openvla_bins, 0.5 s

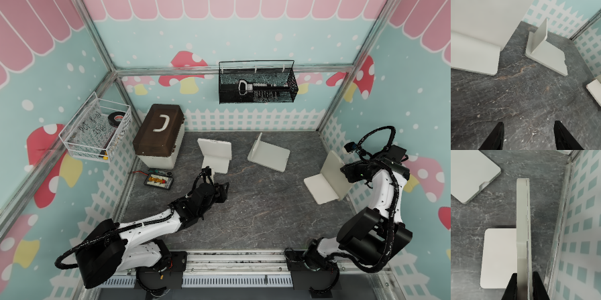R 512 84 797, -5 2 100, 95 -30 6, 12. L -15 157 823, 47 -32 83, 85 -11 -52, 49. Camera 883, 0 -63 -78

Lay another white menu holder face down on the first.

128 128 129 128 128 128 0 128 128 128 128 128 128 137
